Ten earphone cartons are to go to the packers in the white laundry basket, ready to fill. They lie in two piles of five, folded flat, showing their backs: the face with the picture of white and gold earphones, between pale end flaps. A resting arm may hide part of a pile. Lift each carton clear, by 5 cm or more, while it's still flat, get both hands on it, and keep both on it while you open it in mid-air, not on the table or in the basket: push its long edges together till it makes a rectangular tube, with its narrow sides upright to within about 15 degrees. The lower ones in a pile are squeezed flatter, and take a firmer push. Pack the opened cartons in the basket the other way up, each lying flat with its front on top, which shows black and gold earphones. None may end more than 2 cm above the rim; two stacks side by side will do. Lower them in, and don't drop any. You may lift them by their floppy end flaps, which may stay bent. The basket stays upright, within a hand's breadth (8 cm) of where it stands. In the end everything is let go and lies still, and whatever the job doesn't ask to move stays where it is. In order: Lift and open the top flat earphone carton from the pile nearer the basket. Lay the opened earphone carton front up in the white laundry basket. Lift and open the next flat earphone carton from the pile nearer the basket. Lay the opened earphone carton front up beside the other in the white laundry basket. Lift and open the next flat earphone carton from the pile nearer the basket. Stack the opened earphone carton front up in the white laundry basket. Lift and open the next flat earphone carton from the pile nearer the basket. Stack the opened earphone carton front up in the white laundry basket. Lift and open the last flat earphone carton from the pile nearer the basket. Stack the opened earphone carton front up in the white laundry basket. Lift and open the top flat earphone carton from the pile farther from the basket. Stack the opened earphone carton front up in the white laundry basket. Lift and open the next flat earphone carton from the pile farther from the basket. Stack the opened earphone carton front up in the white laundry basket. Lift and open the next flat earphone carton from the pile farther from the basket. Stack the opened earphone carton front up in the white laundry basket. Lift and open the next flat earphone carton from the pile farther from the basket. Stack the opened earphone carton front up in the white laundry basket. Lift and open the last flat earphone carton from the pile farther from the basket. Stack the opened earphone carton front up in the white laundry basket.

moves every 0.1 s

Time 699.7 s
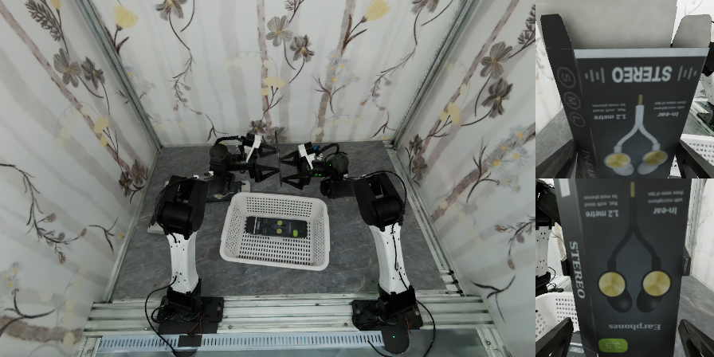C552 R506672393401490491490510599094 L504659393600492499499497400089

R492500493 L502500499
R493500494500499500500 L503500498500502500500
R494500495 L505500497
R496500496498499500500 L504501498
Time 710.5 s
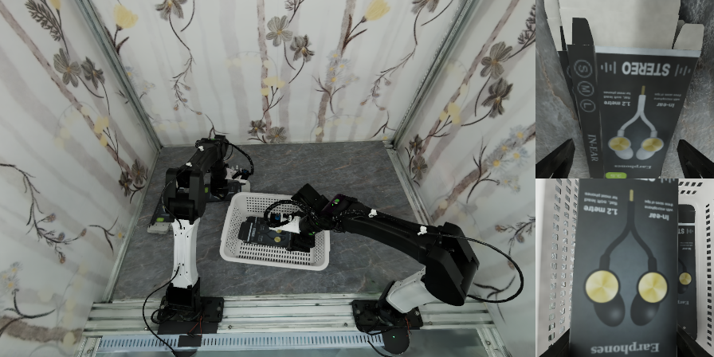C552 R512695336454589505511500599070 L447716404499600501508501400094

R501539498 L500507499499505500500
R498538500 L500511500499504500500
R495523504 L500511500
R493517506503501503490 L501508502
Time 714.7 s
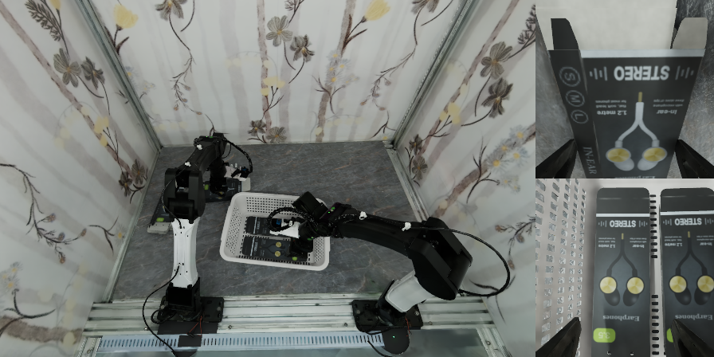C552 R511703338448586503513504599080 L447714405506600501506500400089

R497455513499500514515 L506474502501497483500
R495454517500500517515 L513468506503496479500
R492453526502500521509 L521461511507494476500
R489452532504501524500 L526457514510493474500
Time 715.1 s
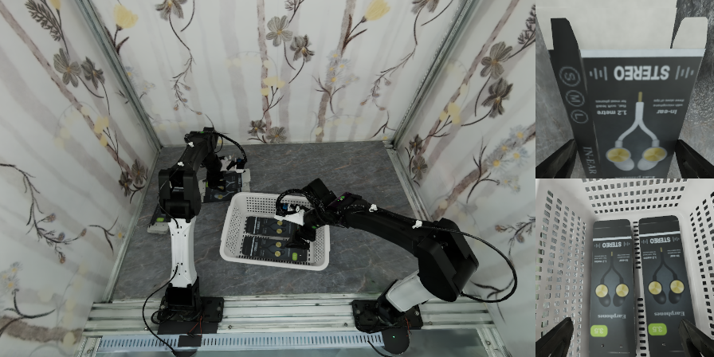C552 R511694344437578502516511598094 L450707408524597504511501401089

R487457535506500525500 L530454514512491474500
R486460538507501526500 L534448518515490474500
R486468529507500520500 L526458513512493480500
R486473530506500519500 L528461513511493480500
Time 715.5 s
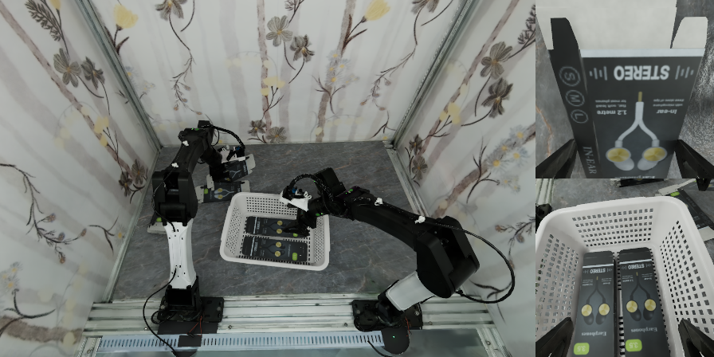C552 R509687353423564506517511598094 L457696412543589516520508402089

R487475533506500520500 L531463512511493478500
R490478530506501517500 L526470509509494482500
R491477534507501519500 L529462509511495480500
R490475534507501520500 L534455511513496477500
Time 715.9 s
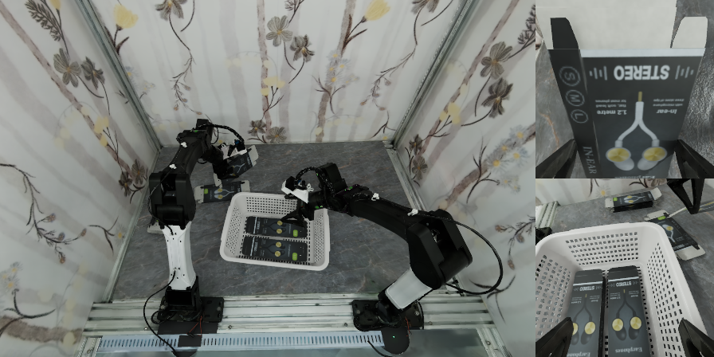C552 R507684362415552509518512598094 L463691414555580524528509405089

R491479529506500517500 L531461507512497480500
R494481531506501517500 L534457506512499478500
R494479531506500519500 L537455505512499476500
R495480526506500516500 L531460504511500480500
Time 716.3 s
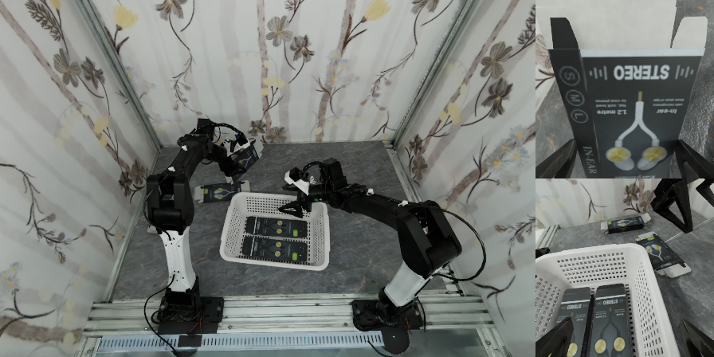C552 R506683370408538511518514597094 L471684414568567531533509406089

R497481527506499516500 L533457501511501478500
R496479527506499517500 L536453499512502475500
R497481522506499514500 L529459498510502480500
R498479524506499514500 L531456495511504478500
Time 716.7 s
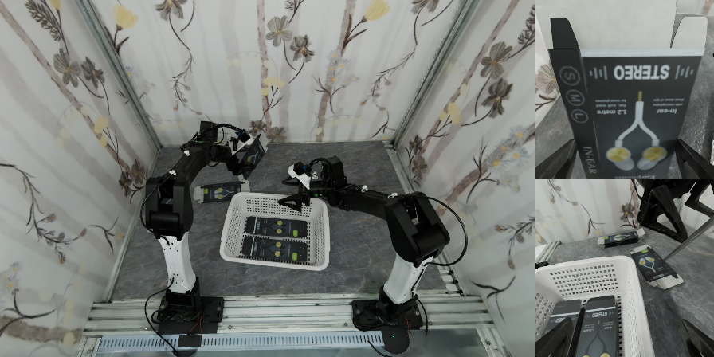C552 R506682377404527511516517597094 L479677414578552533535507407089

R499475525508498515500 L533452494511505476500
R500474528508497516500 L534453488510507474500
R502475529508497516500 L535451487511508473500
R502474525508496516500 L532450485511509474500
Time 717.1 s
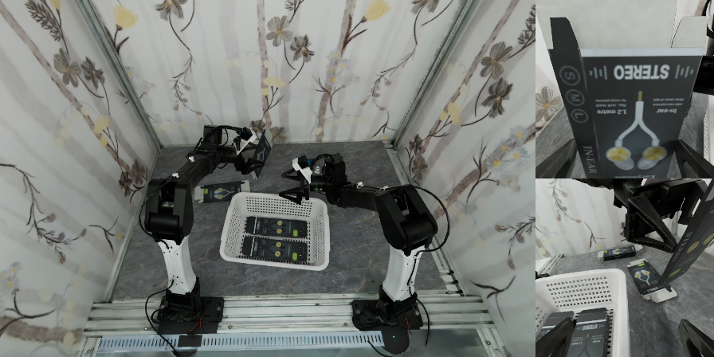C552 R506680384401514510512518598094 L489672411589533531533501406089

R502472522508496515500 L528451483511509476500
R503473519508496514500 L524452482510509478500
R504473518508496512500 L522453480510510479500
R505475516508496511500 L519456479510510481500
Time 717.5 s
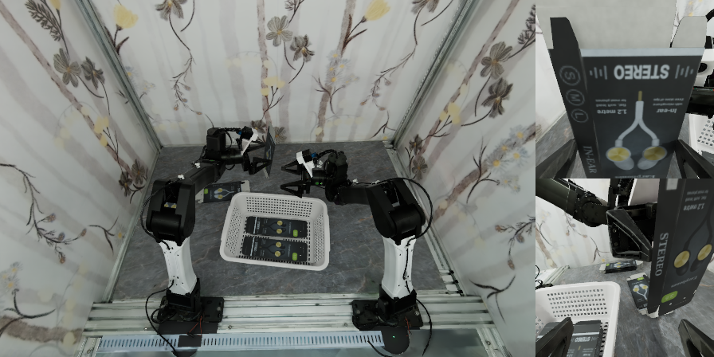C552 R507677389400502505506517598094 L496665408596514525526497403089

R506476514508496510500 L517461478509510482500
R506479512507496508500 L514469478508510484500
R506481511507497507500 L511476479506510486500
R505482510506497506500 L508485482505509489500
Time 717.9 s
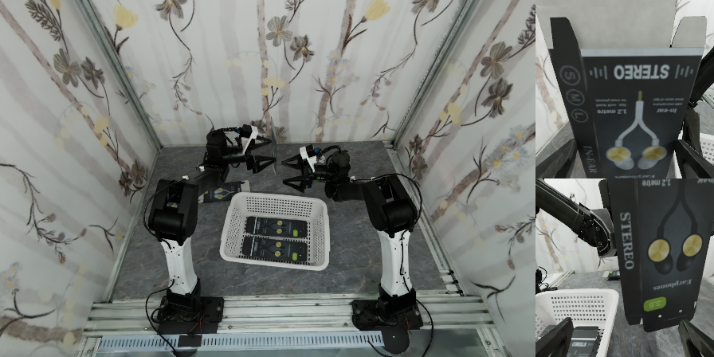C552 R508674392400495500499514599094 L500657403599499516516498401089

R505484509506498506500 L506491483503509491500
R505487509506499505500 L505494484502508493500
R506488509506499504500 L504495485502507494500
R506488509506500503500 L503497486502506496500
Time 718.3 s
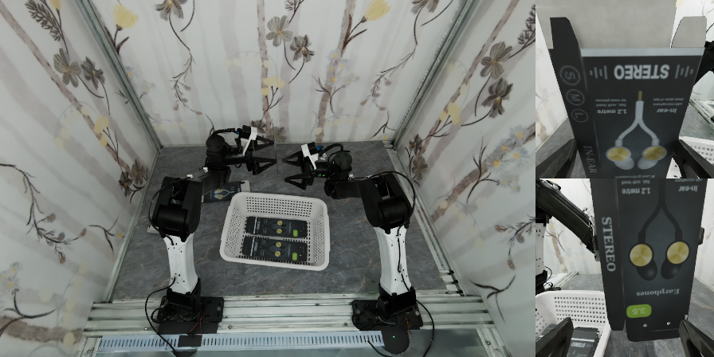C552 R509672393400492495494510599094 L501655399600494507507497400089

R506489509506500503500 L501499487502506497500
R505491509505500503500 L500502488501505498500
R505493510505500502500 L499504489501505499500
R504494509504501502500 L499504492501503499500
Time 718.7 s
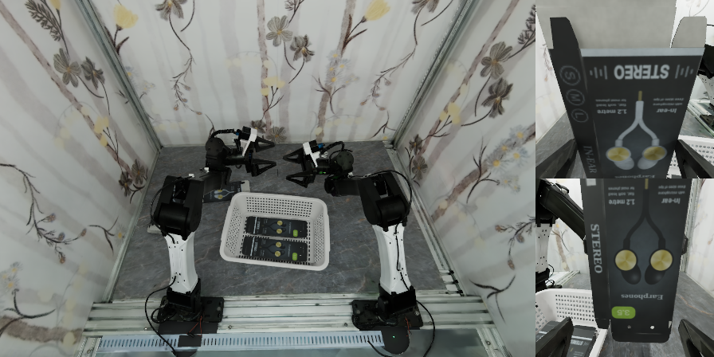C552 R510671395401491492492507599094 L501655396600493501501497400089

R503493507503502502500 L499503495
R502494506503503502500 L499502497
R502495507502503502500 L499502498
R502495507502503502500 L499502499
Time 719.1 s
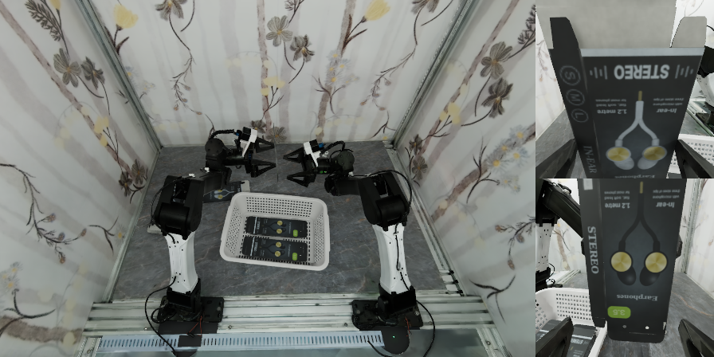C552 R510670395401491492491506599094 L501655395600493499499497400089

R502495507502503502500 L499502500
R502496507502503502500 L499502500
R501497506501503502500
R500498505
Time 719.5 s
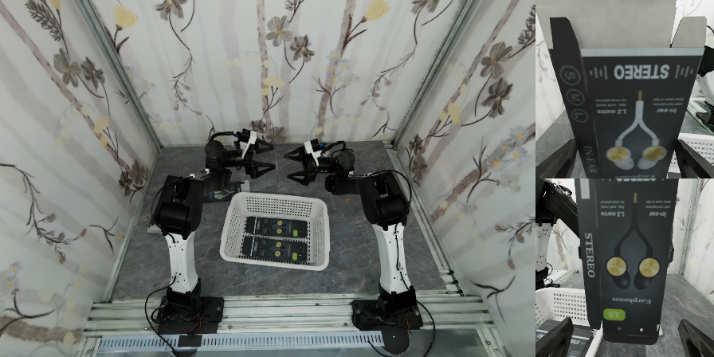C552 R511670395401491492492504600094 L501656395600492499499498400089

R500498504 L500499503
R500498502 L500499502
hold
hold
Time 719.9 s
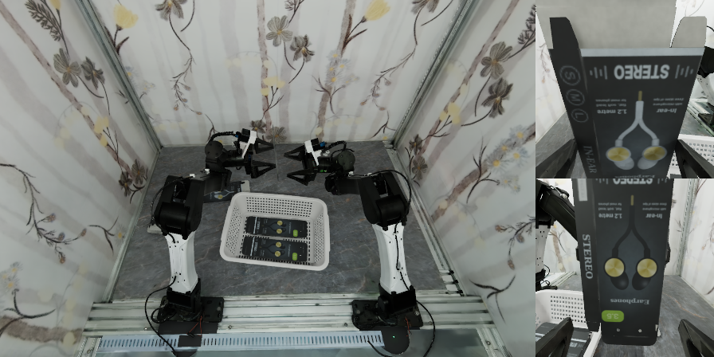C552 R511669396401490494494504600094 L501656395600492500500498400089

hold
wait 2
R496500497498498500500 L503501498499501500500
R493500495497497499500 L505501497
R491501493497497499500 L506501496500502500500
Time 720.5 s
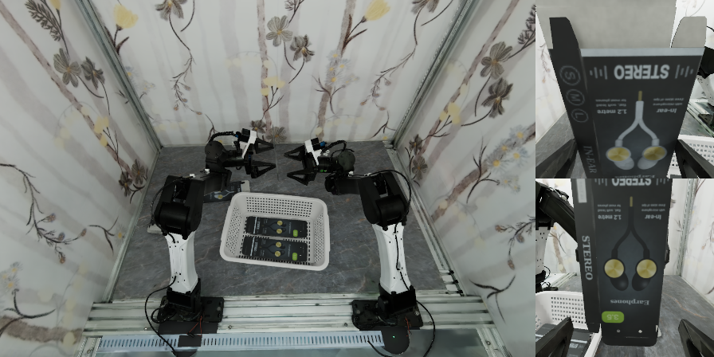C552 R511669396401489494494505600094 L501656395600492500500498400089

R493501495498497499500 L506500496
R491501493497497499500 L506500495
R488501491496496499500 L507500495500502500500
R486501490495495499500 L507500495
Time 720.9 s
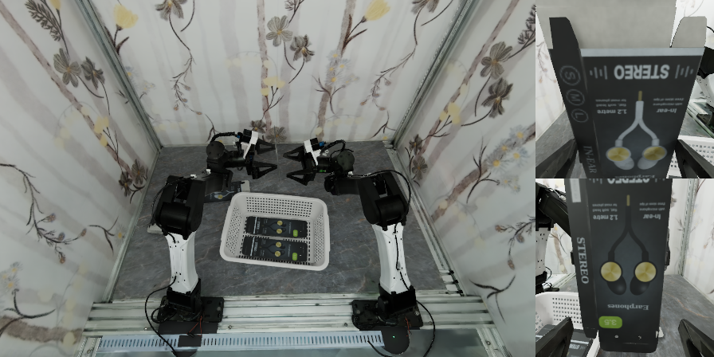C552 R510669396401489493493507599094 L502656394600492499499497400089

R488501491495496499500 L506499495
R491501493497497499500 L505499496500502500500
R493501494498497499500 L504499497
R494501495 L504499497
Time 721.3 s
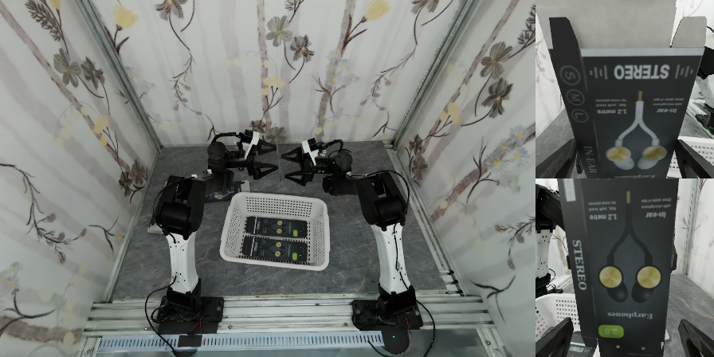C552 R509669395401489492491509599094 L503656394600492499498497400089

R494501495 L504499497
R494501495 L503499498
R494501495 L503499498
R494501495 L503499498
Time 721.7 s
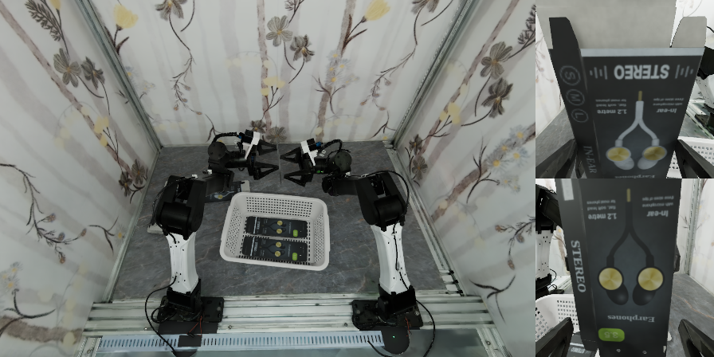C552 R508669394401489491490510599094 L503656394600492498498497400089

R496500497 L502499498
L502499499
hold
hold
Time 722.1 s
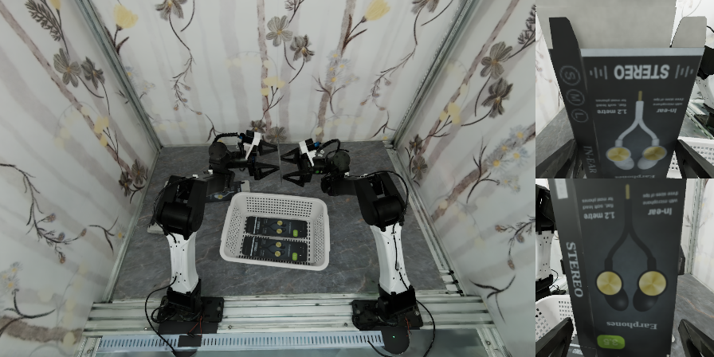C552 R507669394401490490489511599094 L504656393600492498497496400089

L500498500
L500497499
L500498499
L500498499
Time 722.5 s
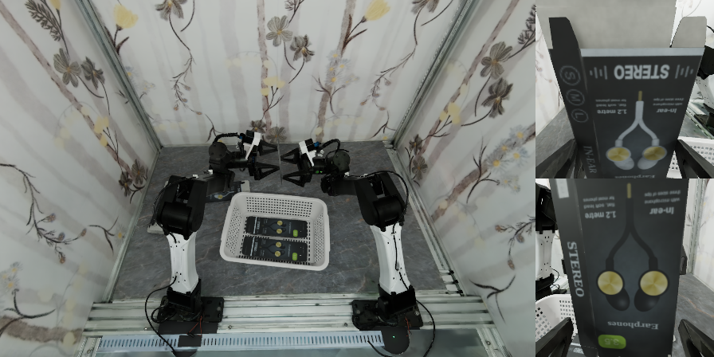C552 R507670393401490490489511599094 L504656393600492498497497400089

L500498499
L500498500
L500498500
R498499498 L500498500
R496499496501499501500
R495499496
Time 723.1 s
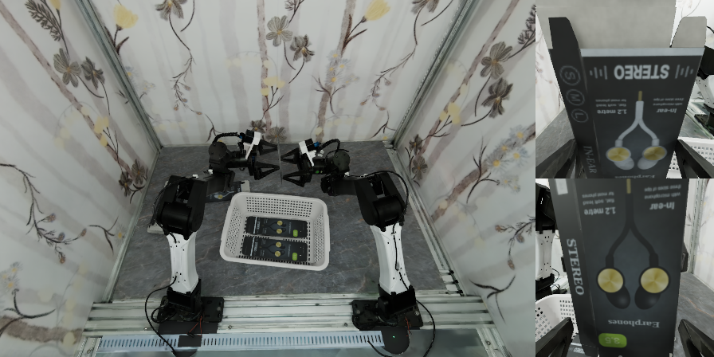C552 R507669393401490490489511599094 L504656393600492498497497400089

R493499494 L500500499
R491500493500498500500 L501500499
R493500494
R493500495 L502500498500501500500
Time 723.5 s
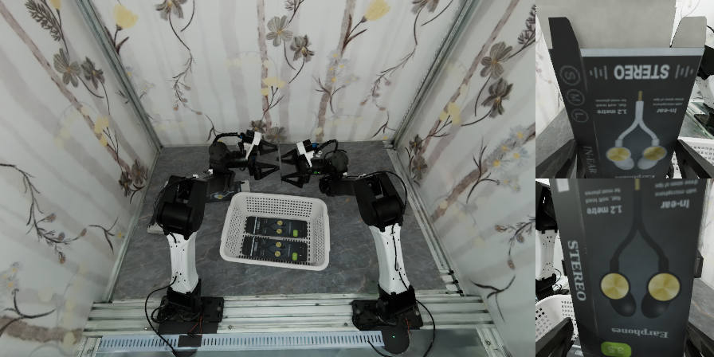C552 R505669392401490488487511599094 L504656393600492497497497400089

R494500495500499500500 L503500497
R495500496499499500500 L503500498
R496499496497499500500 L502500498
R497499497
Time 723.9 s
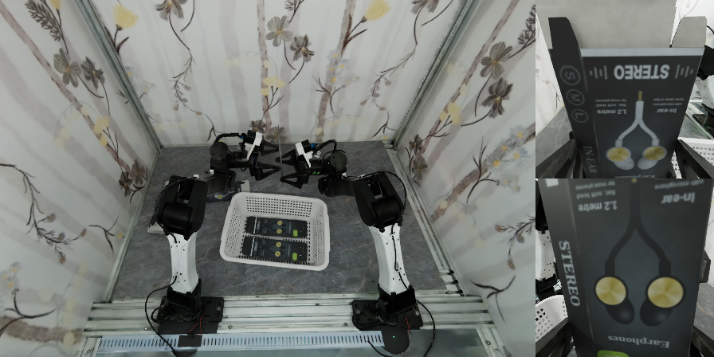C552 R504670391401490487486512598094 L505656392600492496496497400089

R498499497
R498499497
R498499498
R498499498
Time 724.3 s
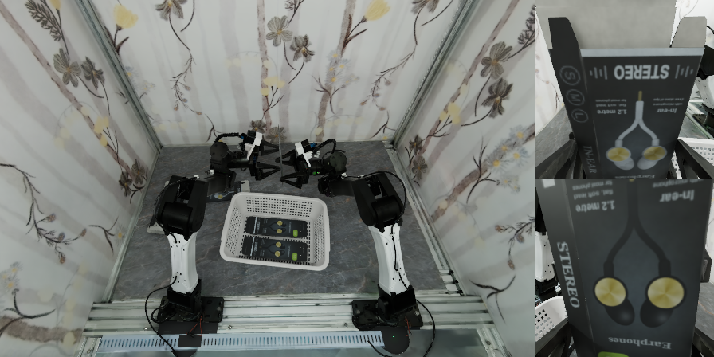C552 R504670391401490487486513598094 L505656392600492496496497400089

R499499498
hold
hold
hold
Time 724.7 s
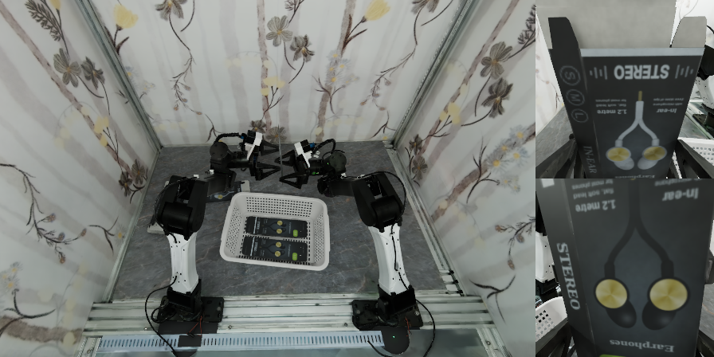C552 R503670391401490487485514598094 L505656392600492496496497400089

R501499500500500500468
R501499500500500500468
R499499499500500500473 L501500499500500500482
R498499498499499500473 L502500499500501500482
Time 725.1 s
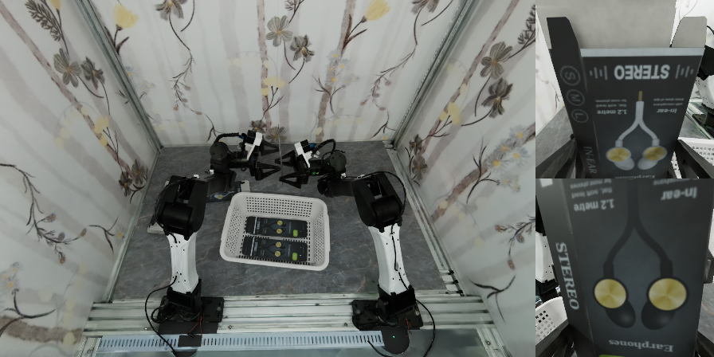C552 R503670391401490487485514598090 L505656392600492496496497400089

R498499498503500501473 L502500499500501500483
R498499498507500501490 L502500499500501500483
R498499498506500501490 L502500499500500500483
R498499499505501501488 L502500500500500500495
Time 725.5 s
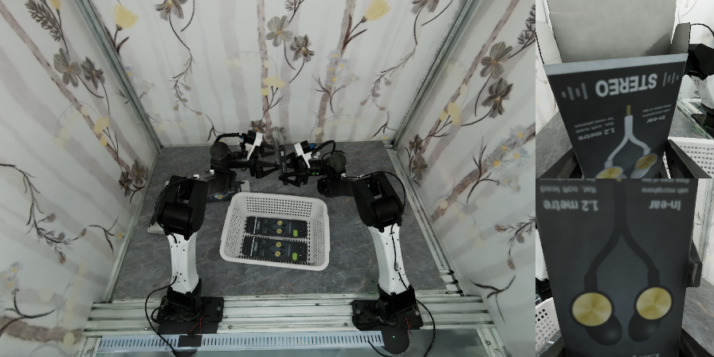C552 R503670390401490486485511598071 L505656392600492495495497400071

R499499500503501501491
R499500500503500501491
R499500500503500500491
hold
